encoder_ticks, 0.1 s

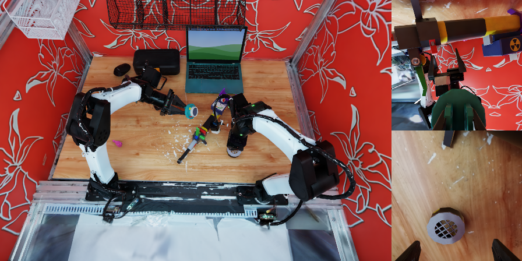R joints 26 79 54 -58 -5 -51, 210 -187 81, 6 13 -99, 97 -23 3, 76. L joints -20 110 76 -37 71 -99, 305 16 154, -23 -92 -30, 93 -30 20, 26. Camera -154 -33 869, 46 0 -89, 2 -100 1
2343,2948,2660,1390,1995,1465,76,1818,3297,2912,1632,2860,927,26

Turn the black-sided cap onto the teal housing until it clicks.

2363,2963,2660,1350,2036,1454,76,1818,3297,2912,1632,2860,927,15
